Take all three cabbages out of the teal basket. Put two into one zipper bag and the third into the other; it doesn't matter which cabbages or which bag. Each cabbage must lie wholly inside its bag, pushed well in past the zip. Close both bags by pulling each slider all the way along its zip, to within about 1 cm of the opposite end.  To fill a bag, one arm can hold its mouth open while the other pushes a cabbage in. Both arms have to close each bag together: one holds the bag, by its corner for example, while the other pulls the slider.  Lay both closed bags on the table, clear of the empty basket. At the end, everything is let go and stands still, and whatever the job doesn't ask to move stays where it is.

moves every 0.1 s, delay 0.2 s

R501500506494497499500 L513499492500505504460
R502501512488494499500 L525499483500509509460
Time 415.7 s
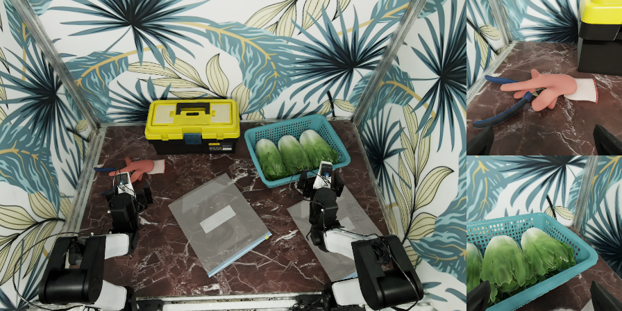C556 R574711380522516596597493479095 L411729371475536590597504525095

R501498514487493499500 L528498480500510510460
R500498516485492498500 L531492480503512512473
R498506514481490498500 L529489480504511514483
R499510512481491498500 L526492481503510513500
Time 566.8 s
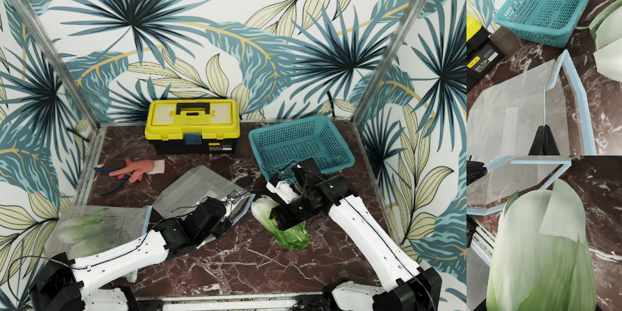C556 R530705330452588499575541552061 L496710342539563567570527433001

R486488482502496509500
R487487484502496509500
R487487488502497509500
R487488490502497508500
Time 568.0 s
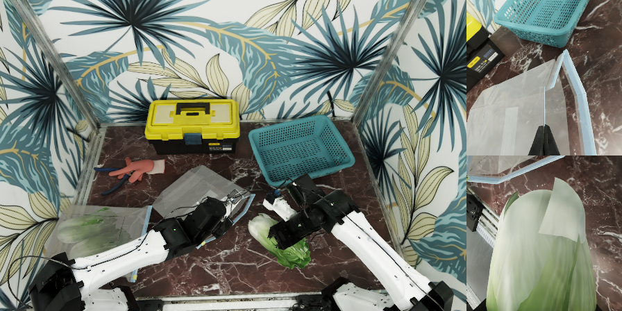C556 R528706318452588493572544554061 L496710342539563567570527433001

R489487500504498509500
R489487500504498509500
R490488501503498508500
R492492502502499505500
R494495502501499503500
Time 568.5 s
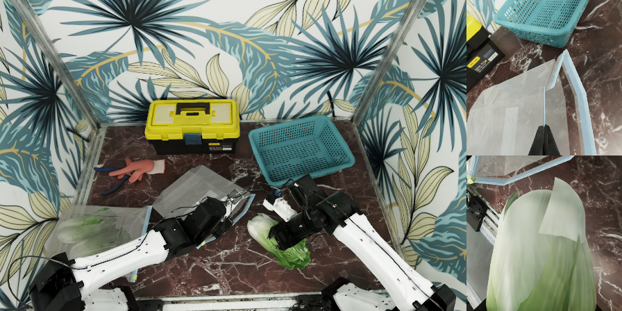C556 R527704317448585494569546556061 L496710342539563567570527433001

R497497502
R498498502
R500498502
R500499502
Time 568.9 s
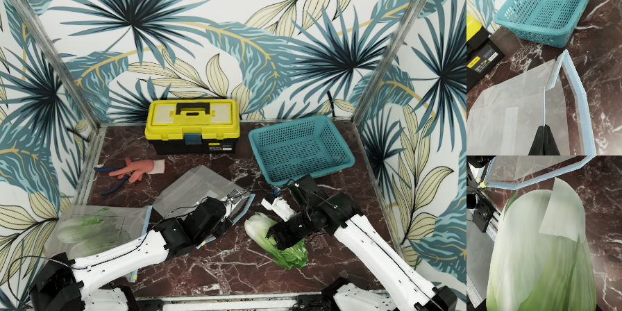C556 R525703317446584493567548556061 L496710342539563567570527433001

R500499502
R500499502
hold
hold
hold
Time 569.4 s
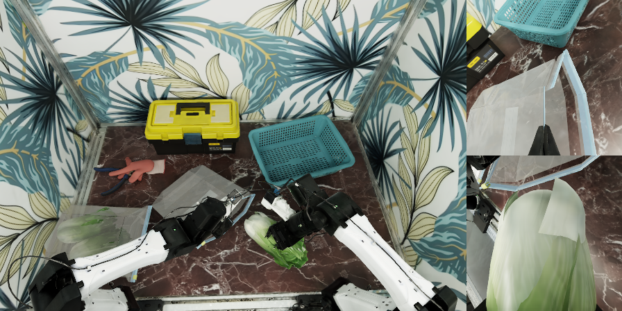C556 R525703317446584494567548557061 L496710342539563567570527433001

hold
R492500506 L500500500500500500490
R484499512
R476500517
R473501521
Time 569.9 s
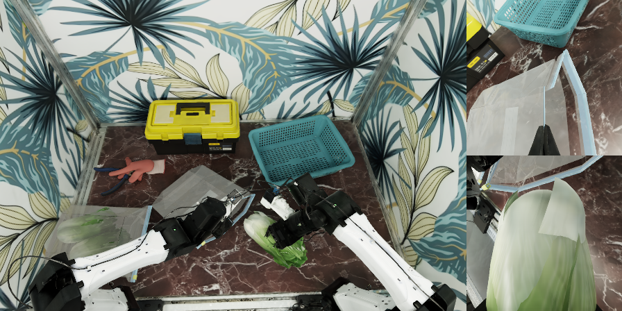C556 R524703318446584493567548557061 L496710342539563567570527433001

R474503524502502500500
R476504527502503500500
R481510522503503500500
R486515516504503501500
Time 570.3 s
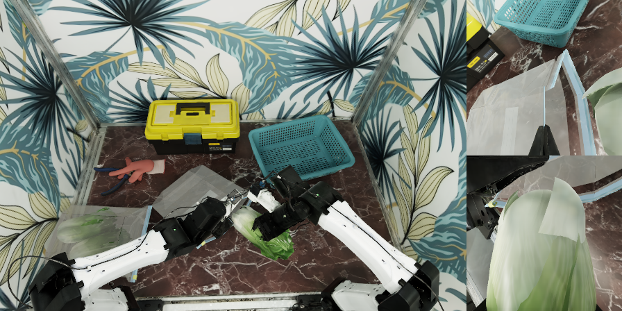C556 R515703323446583491566549557061 L496710342539563567570527433001

R490519510505502501500
R490524508505502502500
R490526507506502502500
R491526507506502503500
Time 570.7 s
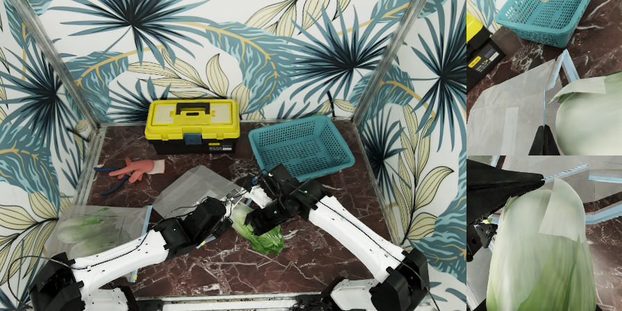C556 R510708327444583493566549557061 L496710343539563567570527434001

R492526507507502503500
R493524508508502504500
R491526511509502504500
R488527514510502504500
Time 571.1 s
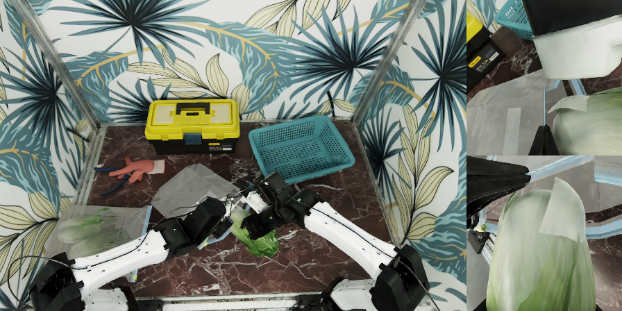C556 R508716327443582495565549558061 L496710343539563567570527434001

R486528517511502505500
R484531518511502504500
R486534519510502503500 L500509500499500499499
R486534520510502503500 L500519500498500498499
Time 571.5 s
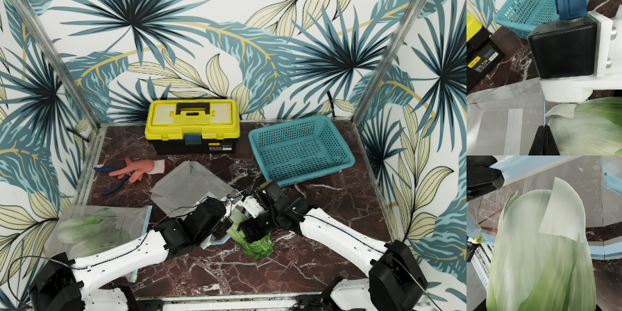C556 R505725330439579501563548561061 L496710342539563567570527434001

R488533521509503502500 L501528500497500497499
R489532522510503502500 L505530500497500495499
R489532523510504501500 L509531500496501494499
R489531524510504502500 L512531498496502493499
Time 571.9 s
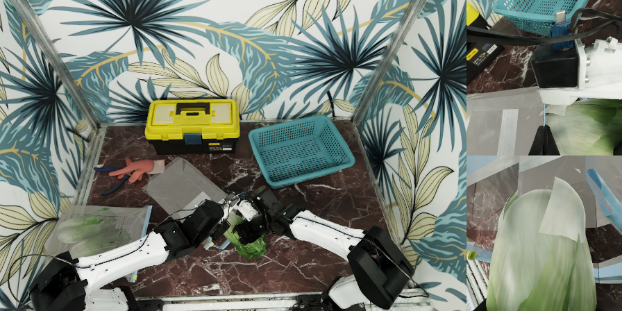C556 R501735332438578503562547563061 L493717343537564567571527435001

R492519521510504502534 L513524496497503493499
R495510516509503501534 L514521491496505494499
R499505511507503500520 L515521487495506494500
R502506508505503499500 L515519486495506494500
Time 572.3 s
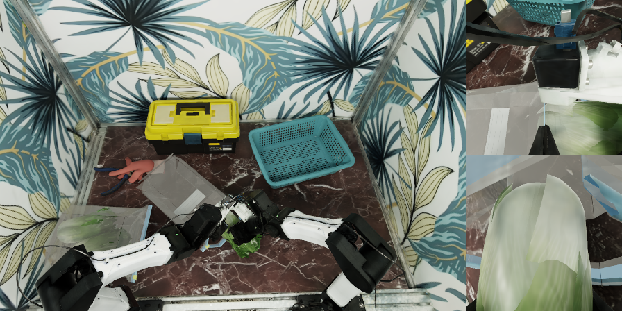C556 R498743337436576507561545565093 L491726345534564569574527438001

R504509504503503498500 L515513488495505494500
R505510502502503497500 L514510489495505495500
R512496501500502497500 L513507490495504495500
R519482500499502497500 L511507491495504495500
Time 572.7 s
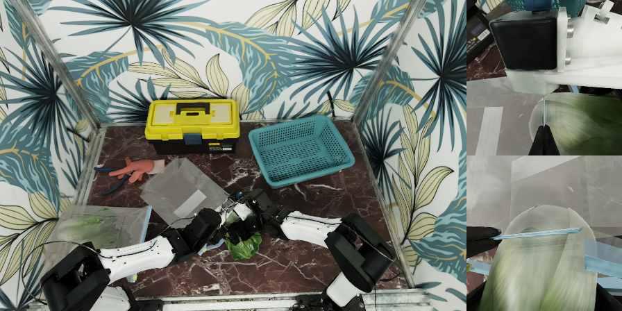C556 R496742339434574512561544566093 L492729344537563568573526436001

R519481499499502497500 L511507491495503495500
R522470499 L508507492495502497500
R522464497 L505507495496501498500
R518468497 L502506496496500499500
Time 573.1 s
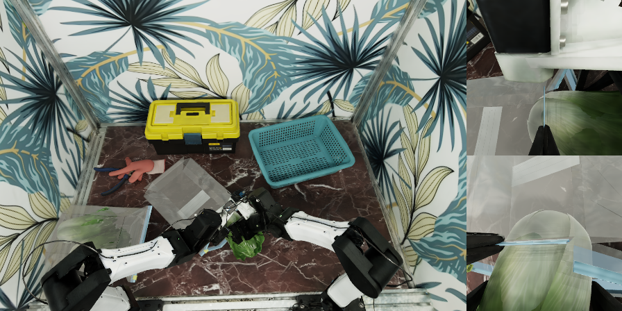C556 R501738339436576513563542565093 L494729343541563566571524434001

R520467491 L502506497496500499500
R523469483 L501505497497500499500
R521475483498497500500 L501505497497500499500
R522479478501498502500 L500504497
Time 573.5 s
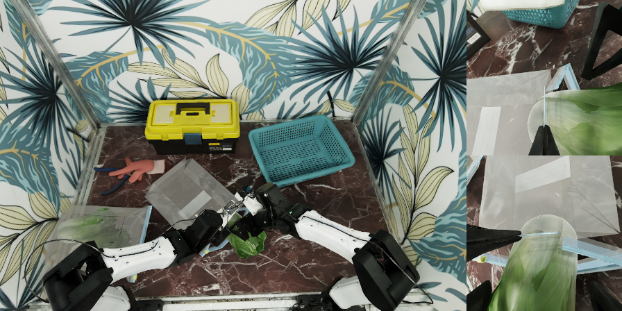C556 R507730338438577515565540564093 L495730342541563566571523434001

R523487473503498502500 L500504497
R526492468505499503500 L500502497
R527493469507500503500 L500501497
R525495473509501503500 L500499498
